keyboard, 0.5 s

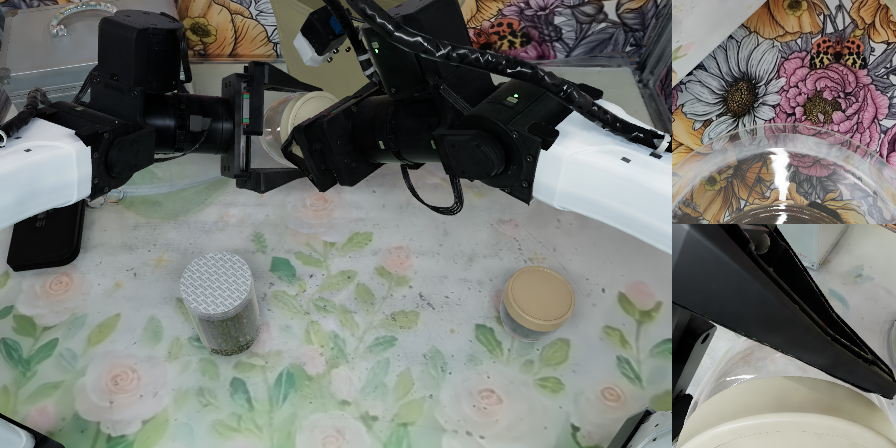R -12 437 430, -59 59 54, 71 7 70, 78. L -25 453 448, 92 30 24, 3 -68 73, 81. Camera 704, 1 81 58, 100 -1 0

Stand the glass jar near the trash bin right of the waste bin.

R> r2 w1 k8 e6 j7 x17 L> d6 r3 s5 e2 l1 z13
